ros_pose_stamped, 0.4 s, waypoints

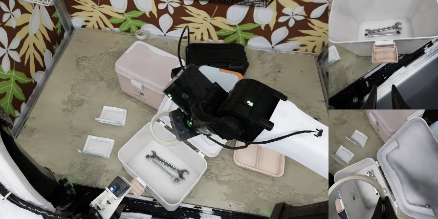R 183 -14 252, 41 30 -86, 53 -84 -4, 8. L -13 118 134, 56 -32 -76, -55 -84 -5, 23. Camera -104 -12 755, 52 8 -85, 16 -99 0
right_pose: {position: {x: 0.1835, y: -0.0145, z: 0.2516}, orientation: {x: -0.928, y: -0.263, z: -0.248, w: 0.093}}
right_gripper: {position: 0.0075}
left_pose: {position: {x: -0.0126, y: 0.1182, z: 0.1339}, orientation: {x: 0.898, y: -0.276, z: 0.336, w: 0.073}}
left_gripper: {position: 0.0233}

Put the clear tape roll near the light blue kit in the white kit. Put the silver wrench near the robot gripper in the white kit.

right_pose: {position: {x: 0.1494, y: 0.0355, z: 0.1531}, orientation: {x: -0.877, y: -0.405, z: -0.252, w: 0.049}}
right_gripper: {position: 0.0000}
left_pose: {position: {x: -0.0067, y: 0.1103, z: 0.1440}, orientation: {x: 0.889, y: -0.254, z: 0.368, w: 0.103}}
left_gripper: {position: 0.0238}
